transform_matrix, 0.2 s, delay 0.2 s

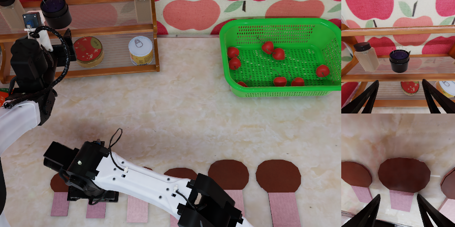R 212 195 19, -1 15 -99, 0 -99 -15, 74. L 577 310 216, 98 9 -17, 9 -100 0, 87. Camera 0 1 848, 48 0 -88, -1 -100 0
right matrix: 1.000 -0.005 -0.011 0.212 -0.003 -0.988 0.152 0.195 -0.011 -0.152 -0.988 0.019; gripper: 0.074
left matrix: 0.168 0.090 0.982 0.577 0.012 -0.996 0.090 0.310 0.986 -0.003 -0.168 0.216; gripper: 0.087

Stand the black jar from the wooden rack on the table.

right matrix: 1.000 -0.007 -0.018 0.204 -0.005 -0.991 0.130 0.171 -0.019 -0.130 -0.991 0.070; gripper: 0.035
left matrix: 0.158 0.089 0.983 0.632 0.014 -0.996 0.088 0.317 0.987 0.000 -0.159 0.210; gripper: 0.088
